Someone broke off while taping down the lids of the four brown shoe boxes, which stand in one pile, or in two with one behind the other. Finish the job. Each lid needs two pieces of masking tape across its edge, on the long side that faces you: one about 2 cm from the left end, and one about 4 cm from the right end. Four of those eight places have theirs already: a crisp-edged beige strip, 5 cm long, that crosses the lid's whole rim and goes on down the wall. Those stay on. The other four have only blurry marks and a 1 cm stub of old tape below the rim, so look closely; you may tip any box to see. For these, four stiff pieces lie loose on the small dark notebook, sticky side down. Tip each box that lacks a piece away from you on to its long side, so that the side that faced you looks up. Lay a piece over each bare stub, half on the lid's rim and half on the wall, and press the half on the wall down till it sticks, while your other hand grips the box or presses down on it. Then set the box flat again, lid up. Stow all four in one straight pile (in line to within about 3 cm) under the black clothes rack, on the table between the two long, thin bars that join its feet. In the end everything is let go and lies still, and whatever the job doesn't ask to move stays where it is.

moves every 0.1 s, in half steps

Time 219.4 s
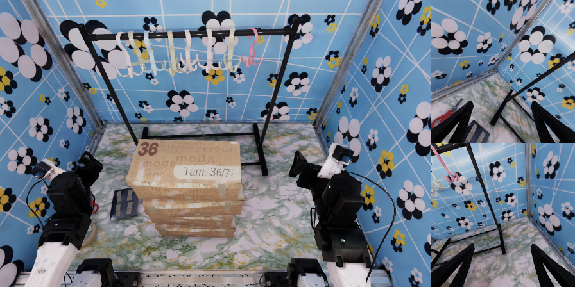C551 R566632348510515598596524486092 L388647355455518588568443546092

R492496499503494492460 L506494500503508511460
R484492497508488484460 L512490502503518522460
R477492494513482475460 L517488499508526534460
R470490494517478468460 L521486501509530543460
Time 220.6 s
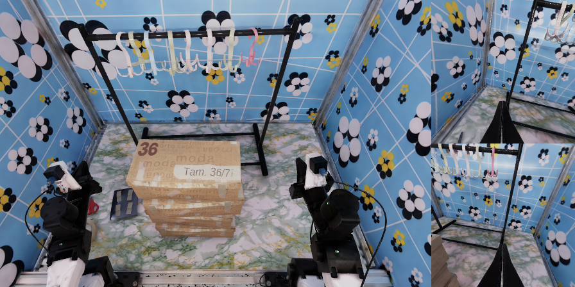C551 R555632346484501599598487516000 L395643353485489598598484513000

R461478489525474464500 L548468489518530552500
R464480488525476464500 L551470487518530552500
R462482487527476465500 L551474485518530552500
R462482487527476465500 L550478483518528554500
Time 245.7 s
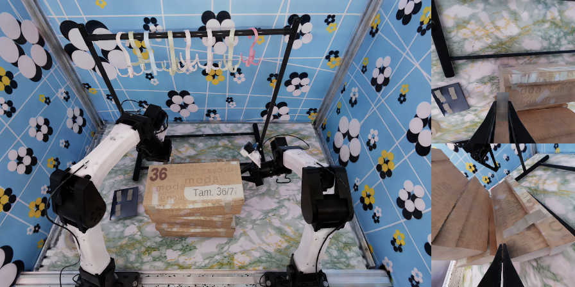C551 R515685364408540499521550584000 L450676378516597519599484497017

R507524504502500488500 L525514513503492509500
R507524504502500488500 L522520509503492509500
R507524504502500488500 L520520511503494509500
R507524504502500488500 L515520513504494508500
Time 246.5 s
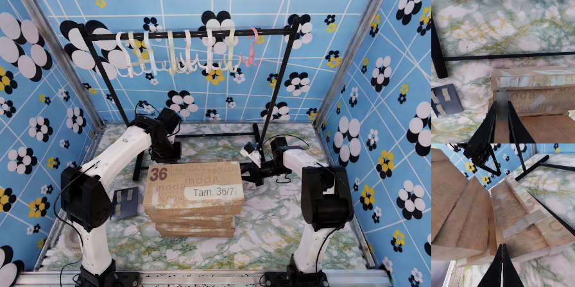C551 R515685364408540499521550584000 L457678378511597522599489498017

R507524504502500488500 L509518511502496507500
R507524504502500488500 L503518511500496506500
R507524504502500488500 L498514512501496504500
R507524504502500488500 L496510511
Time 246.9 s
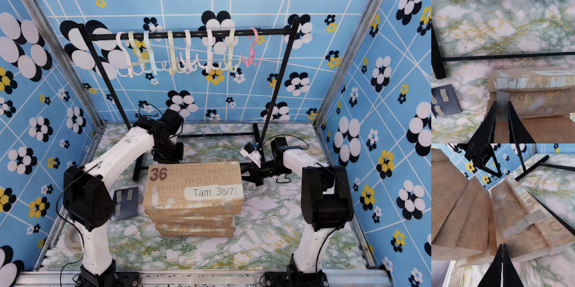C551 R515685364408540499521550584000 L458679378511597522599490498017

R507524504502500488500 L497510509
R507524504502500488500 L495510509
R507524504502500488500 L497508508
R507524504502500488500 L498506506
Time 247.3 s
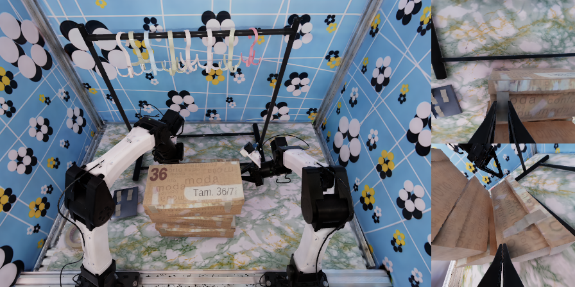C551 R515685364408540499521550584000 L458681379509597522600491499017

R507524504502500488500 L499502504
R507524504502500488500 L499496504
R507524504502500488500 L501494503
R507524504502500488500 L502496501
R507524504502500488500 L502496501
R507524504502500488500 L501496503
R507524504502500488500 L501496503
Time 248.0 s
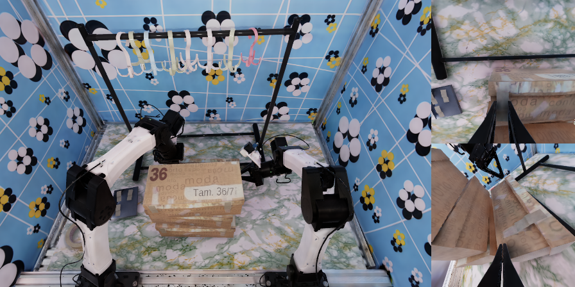C551 R515685364408540499521550584000 L457681379508597522600492500017

R507524504502500488500 L502496501
R507524504502500488500
R507524504502500488500
R507524504502500488500
R507524504502500488500 L501504503
R507524504502500488500 L503510505503502499500
R507524504502500488500 L503510505
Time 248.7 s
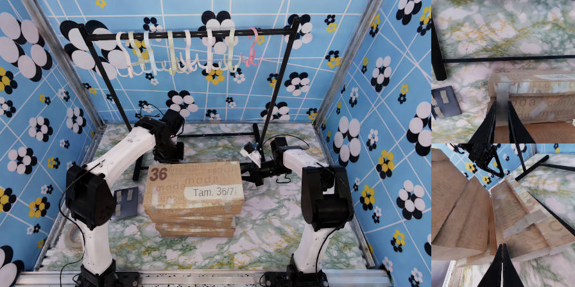C551 R515685364408540499521550584000 L458680380509597523600491500017

R507524504502500488500 L499516502
R507524504502500488500 L497524497497504501500
R507524504502500488500 L494530492495504503500
R507524504502500488500 L496526492495504503500
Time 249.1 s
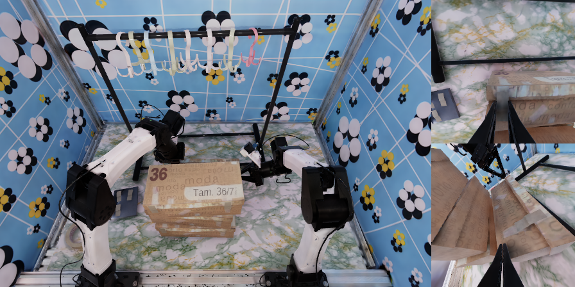C551 R515685364408540499521550584000 L458682380510597524600490499017

R507524504502500488500 L496522492495504503500
R507524504502500488500 L496520492
R507524504502500488500 L496518492495504503500
R507524504502500488500 L496518492
R507524504502500488500 L496518492495504503500
R507524504502500488500 L496518492495504503500
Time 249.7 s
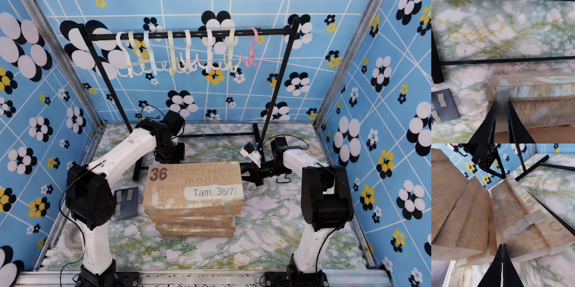C551 R515685364408540499521550584000 L458683380509597524600491499017

R507524504502500488500 L496518492
R507524504502500488500 L497514495
R507524504502500488500 L499506497
R507524504502500488500
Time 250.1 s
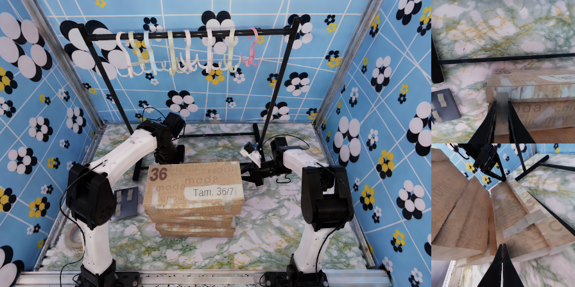C551 R515685364408540499521550584000 L458684379508597522600492497017

R507524504502500488500
R507524504502500488500
R507524504502500488500 L500500500500498500514
R507524504502500488500 L500500500500498500512
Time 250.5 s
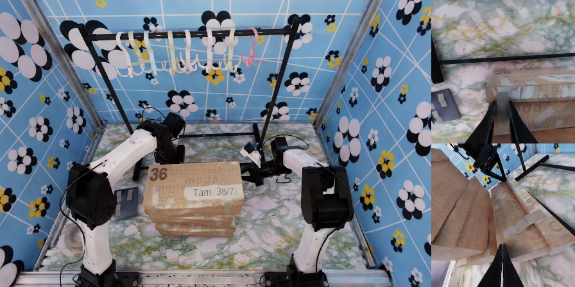C551 R515685364408540499521550584000 L458684379508597522600492497020

R507524504502500488500 L500500500500498500507
R507524504502500488500
R507524504502500488500
R507524504502500488500
R507524504502500488500 L500482500
R507524504502500488500 L501466498
R507524504502500488500 L499462496
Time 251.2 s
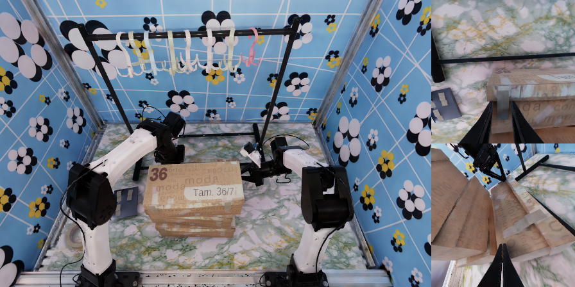C551 R515685364408540499521550584000 L458683379508597522600492498028

R507524504502500488500 L501460492
R507524504502500488500 L501474485501500498472
R507524504502500488500 L501480484501500498472
R507524504502500488500 L502486488503500499489
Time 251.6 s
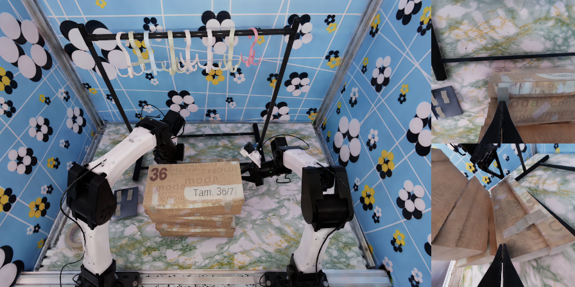C551 R515685364408540499521550584000 L457682379508597521600492498000

R507524504502500488500 L502492488
R507524504502500488500 L503492492
R507524504502500488500 L504490495506500496500
R507524504502500488500 L505490497506500496500
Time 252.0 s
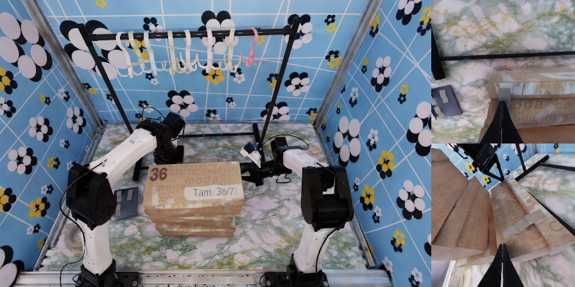C551 R515685364408540499521550584000 L457684378507598520600493498000

R507524504502500488500 L505490497506500496500
R507524504502500488500 L505488497
R507524504502500488500 L505486497
R507524504502500488500 L505486497
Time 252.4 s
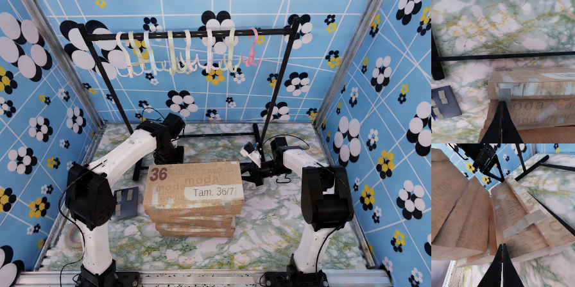C551 R515685364408540499521550584000 L457685378508598520600493498000

R507524504502500488500 L505486497
R507524504502500488500 L505486497
R507524504502500488500 L503486497
R507524504502500488500 L503486499
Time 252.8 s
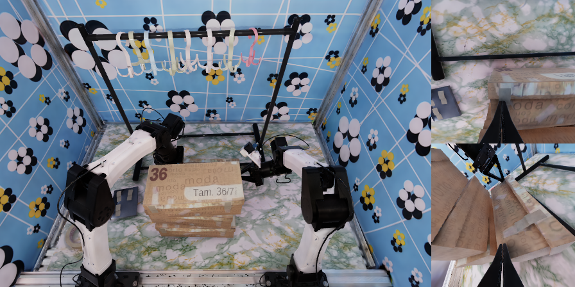C551 R515685364408540499521550584000 L457684378508597521600492499000

R507524504502500488500 L503486499
R507524504502500488500 L503488499
R508524503502500488500 L503492499
R507524504502500488500 L501494498
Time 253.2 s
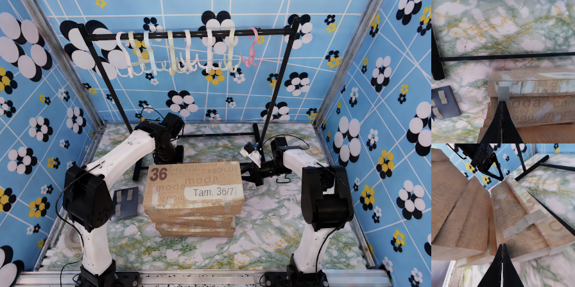C551 R515685364408540499521550584000 L457683378509597522600491499000

R507524504502500488500
R507524504502500488500
R507524504502500488500
R507524504502500488500
R507524504502500488500
R507524504502500488500 L501504503
R507524504502500488500 L503508503
R507524504502500488500 L505516504
R508524503502500488500 L506524502
R507524504502500488500 L504528501
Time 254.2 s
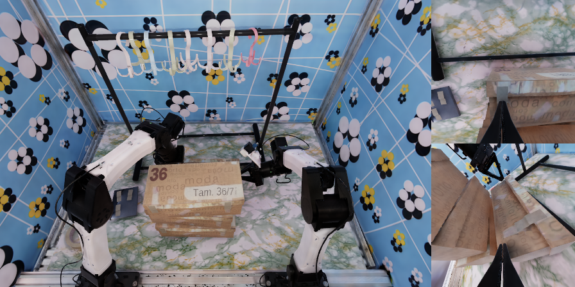C551 R515685364408540499521550584000 L458683378509597523600491498000

R507524504502500488500 L503530499
R507524504502500488500 L501528498497500501500
R507524504502500488500 L499530497
R508524503502500488500 L499536496494500504500
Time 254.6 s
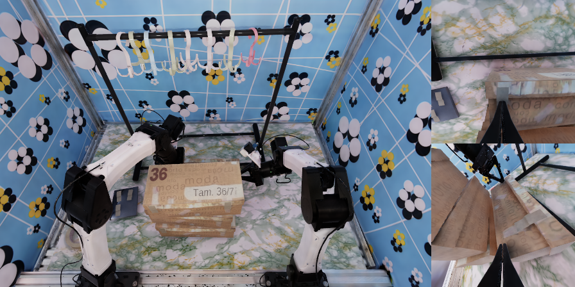C551 R515685364408540499521550584000 L458685377509597523600491498000

R507524504502500488500 L498540493492500504500
R507524504502500488500 L498540493492500506500
R508524503502500488500 L497546491490500505500
R507524504502500488500 L496550488487500506500
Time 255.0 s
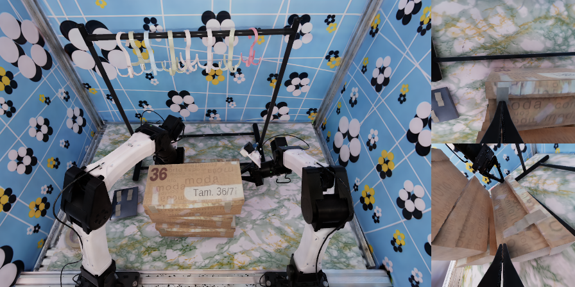C551 R515685364408540499521550584000 L458685377510597524600490498000

R507524504502500488500 L496552488487500506500
R508524503502500488500 L496552488487500506500
R507524504502500488500 L496552488487500506500
R507524504502500488500 L496552488487500506500
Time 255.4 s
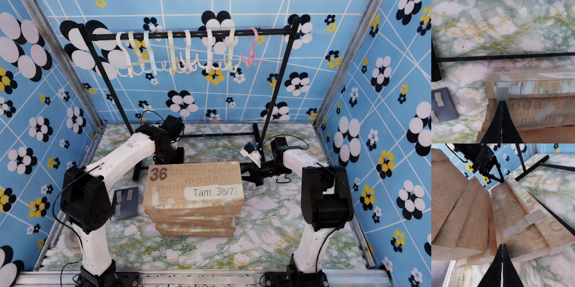C551 R515685364408540499521550584000 L458685377510597524600490498000

R508524503502500488500 L496552488487500506500
R507524504502500488500 L496552488487500508500
R508524503502500488500 L496552488487500508500
R507524504502500488500 L496552488487500508500
R507524504502500488500 L496552488487500506500
R508524503502500488500 L496552488487500506500
R507524504502500488500 L496552488485500506500
R508524503502500488500 L496552488485500508500
R508524503502500488500 L496552488485500508500
R503508503503500492500 L495532490489500507500
R499492504505500497500 L497512495492500506500
R501476498503498497500 L501488498494500504500
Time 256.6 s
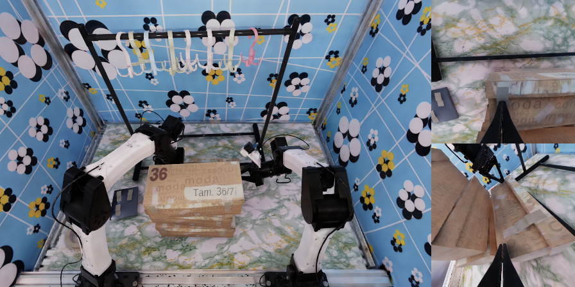C551 R515685364408540499521550584000 L458684377510597524600491498000

R502460494 L503466505497500501500
R527450502506498496500 L499470508497514497500
R550442508509500497500 L492486504494528494500
R546446507511496499500 L480502497493542489500
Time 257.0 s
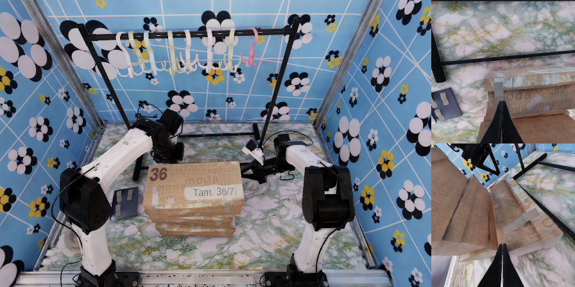C551 R518683365410544499523549584000 L459678378513596525599489494000

R532462498507492498500 L468500500496550486500
R515478488504484495500 L464498501502554482500
R508484488504482495500 L468496500505556478500
R510482495506482494500 L475502498509558478500
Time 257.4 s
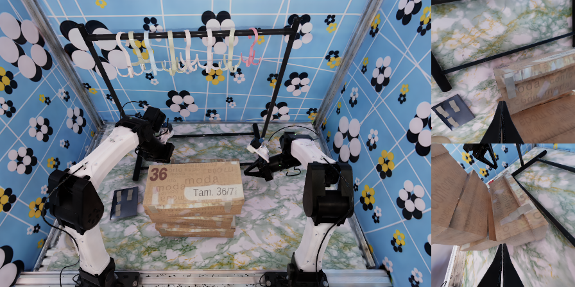C551 R524682366413549496521545586000 L451677378526595519594480472000

R511484499508482494500 L480506502512558477500
R510488501508484494500 L484516499512558477500
R512492502508484494500 L485520499515558475500
R512498502506484494500 L488528498515558475500
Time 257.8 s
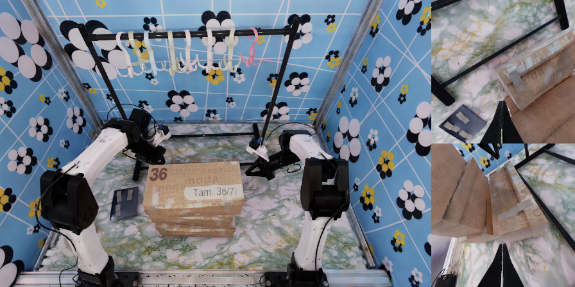C551 R526684367417554490517542589000 L446680377539591514582473450000

R513502506508486494500 L489532496515556475500
R510506508508486494500 L493538496515556475500
R510508509508486494500 L496548492513556475500
R506510513508486494500 L499560489508558475500
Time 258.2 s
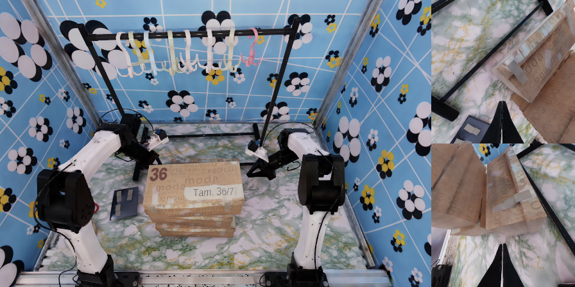C551 R527689368420559486513539591000 L443683376549587510567470432000

R504514512508486494500 L502570488506558477500
R501516511506486494500 L504572487504556476500
R501516511506486494500 L506568483502556475500
R497516514508486494500 L506562481502554475500
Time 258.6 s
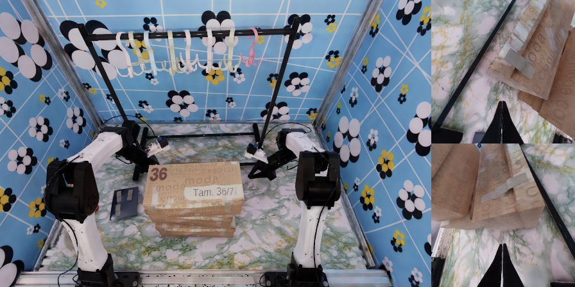C551 R530696370425564482510537592000 L442693375557582498542468415000

R494514513508486494500 L507554479502552475500
R491504510508488496500 L508534488503540480500
R489500513509490497500 L509522492503536478500
R491498514509490499500 L509518492501532479500
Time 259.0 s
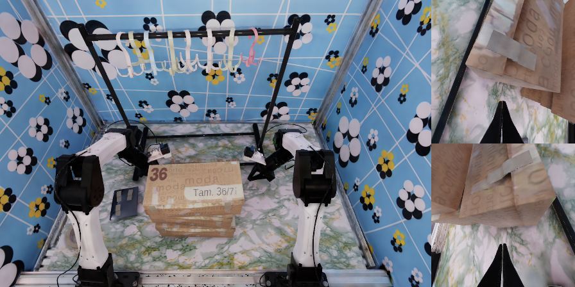C551 R530700370429568479507537593000 L443698374560579489524469408000

R491498516509490499500 L508522490499530478500
R489496513508492501500 L504522487496522482500
R488494511508492503500 L506520489495520484500
R486492510508492503500 L506518496495518484500
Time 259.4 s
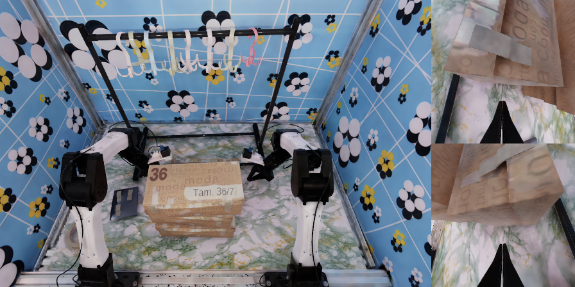C551 R530703371433570477504535594000 L444700374563576483509471405000

R485496512506492502500 L506522502495518484500
R485494512506492502500 L505524497492516485500
R485488512505494504500 L503520492490510486500
R489482509506496506500 L502512488489506488500
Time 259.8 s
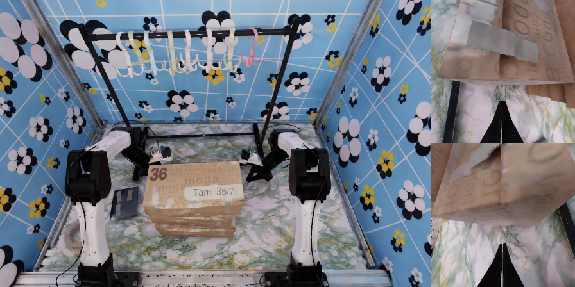C551 R529705372435572475502534594000 L444702375563575479501472404000

R489478509506498506500 L501508490489502490500
R489478507506498506500 L503508492489500490500
R489478507504498506500 L503510492489498490500
R489478507504498506500 L501512492490498492500
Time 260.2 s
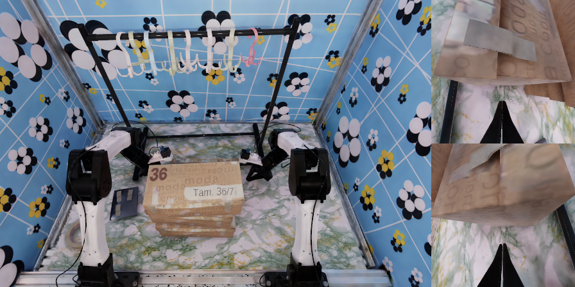C551 R529705373435572476502532595000 L444702374565572477500470405000

R491480503503500505500 L502506494493500496500
R493486496 L502502494
R496490494
R496490494
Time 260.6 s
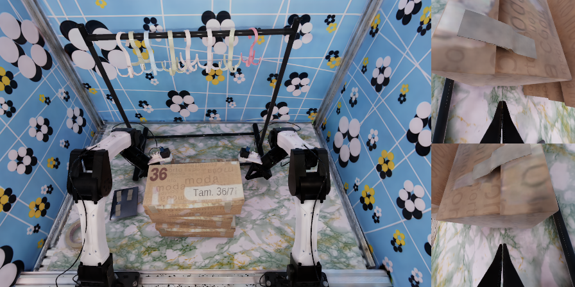C551 R528704373434571477501532595000 L444703373566571475499468405000

R497492495
R499494497
R501496498
hold
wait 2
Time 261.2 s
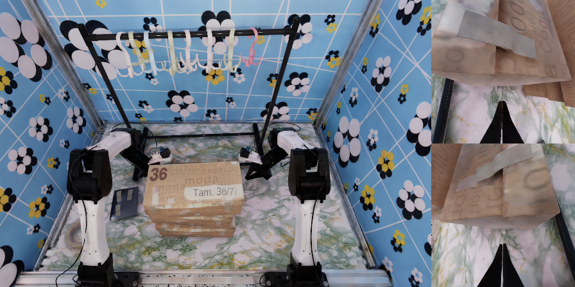C551 R528703373433570476501533595000 L444703373566571475499468405000

hold
hold
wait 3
R484502503 L514498503500498500500
R469504504 L528498503
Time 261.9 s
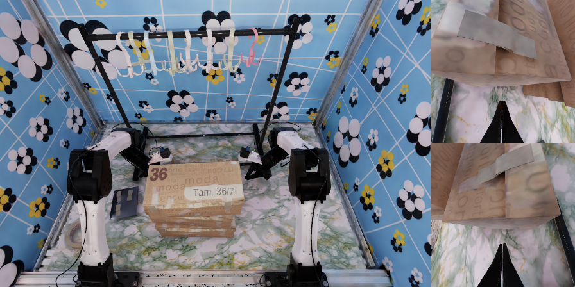C551 R527703373433571476501533595000 L445703373566571475499467405000

R459506503 L537496504
R454506504 L544496502
R466502508 L535496503
R477500511 L526494504
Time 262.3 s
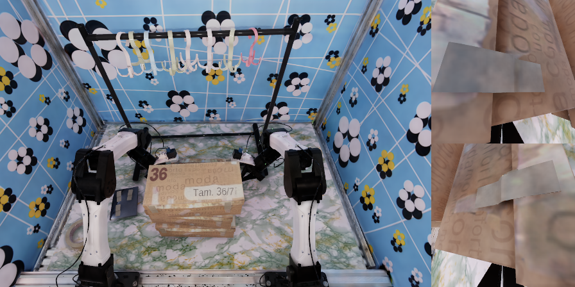C551 R521703371434571474499534594000 L450703373565571474499467406000

R471490511505502510500 L531484502503498491500
R461484510505500516500 L542476499504500482500
R441472508506498527500 L559464499505502472500
R424462506507498536500 L577454496504502463500
R422460506507498536500 L579452497504502463500
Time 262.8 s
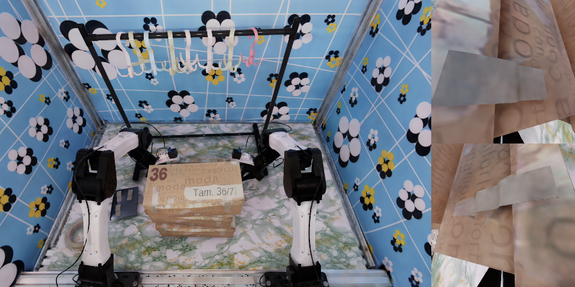C551 R520703371434571475500534594000 L451704373565571474499467406000

R422450506507498536500 L580442495504502461500
R422438506506498538500 L580430495504502461500
R423412510513496538500 L578404501511502461500
R425386515519496538500 L575378504517502461500
